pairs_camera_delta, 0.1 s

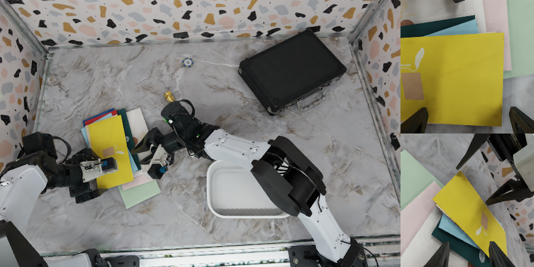R -177 66 803, -88 38 29, -48 -69 -53, 42. L -288 120 798, 39 14 91, 27 93 -25, 86. Camera 828, 0 -38 -93

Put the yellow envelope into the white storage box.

R: position x=+0 y=+0 z=+0 rotation rx=+0.1 ry=+0.1 rz=+0.0 grip=+1 | L: position x=+0 y=+1 z=+9 rotation rx=-0.8 ry=+0.0 rz=+0.9 grip=+1
